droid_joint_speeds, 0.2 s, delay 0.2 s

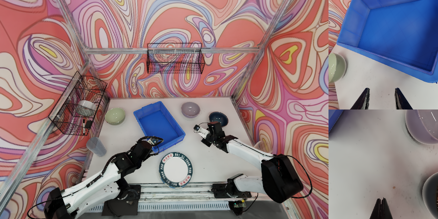R joints 21 75 36 -12 3 -37, 313 -193 85, 60 18 -78, 70 -59 40, 0. L joints -48 46 29 -31 -32 17, 223 185 144, 77 -8 -63, -52 -65 -56, 35. Camera -128 66 890, 64 0 -77, -1 -100 -1

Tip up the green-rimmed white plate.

[0.24, 0.12, 0.27, -0.51, -0.07, -0.40, 1.00, -0.48, -0.08, -0.01, -0.23, -0.02, 0.24, 0.62]
